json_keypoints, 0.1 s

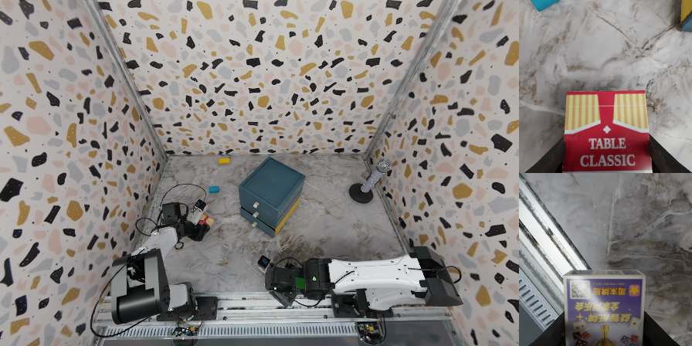R 53 -14 97, 19 26 -94, 82 -58 1, 59. L 294 297 43, 52 -31 -80, -49 -87 2, 65. Camera -121 67 885, 64 -2 -77, -1 -100 1
{"right": {"points": [29.2, -45.3, 210.2, 20.5, 9.1, 96.6, 84.6, -36.4, 97.0]}, "left": {"points": [232.3, 334.8, 138.7, 273.7, 260.4, 44.0, 315.2, 334.5, 42.1]}}

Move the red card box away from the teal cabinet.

{"right": {"points": [29.2, -45.5, 210.2, 37.0, -2.8, 96.7, 68.1, -24.9, 96.9]}, "left": {"points": [245.9, 345.0, 147.6, 300.5, 287.5, 54.8, 322.2, 325.7, 54.3]}}
